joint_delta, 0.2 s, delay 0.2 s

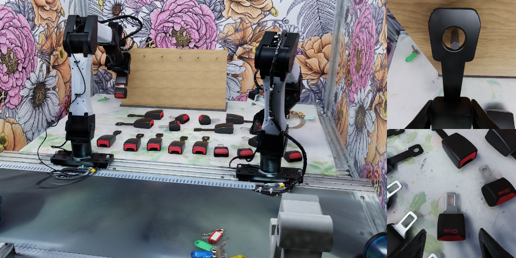R joints -14 74 35 -36 -37 -68, 239 -269 67, 34 52 -79, 84 -54 1, 67. L joints 3 105 87 -28 1 0, 504 328 189, 69 2 -72, 4 -100 0, 47. Camera -1079 -254 595, 91 16 -38, 17 -99 0

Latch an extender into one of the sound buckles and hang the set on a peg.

R500500500500500500501 L499509300922502496455
